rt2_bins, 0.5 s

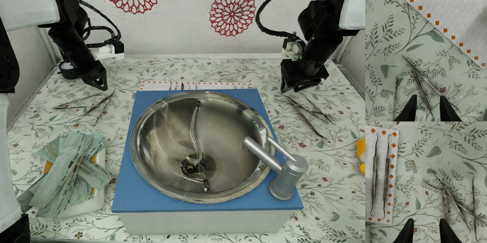R 454 -277 85, 29 2 -96, 11 -99 1, 34. L 476 282 82, 16 -20 -97, -80 -60 -1, 29. Camera -71 13 486, 70 3 -72, 3 -100 -2

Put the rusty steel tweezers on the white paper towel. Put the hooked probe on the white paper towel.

0 106 97 120 129 122 138 160 122 181 126 127 128 62 174
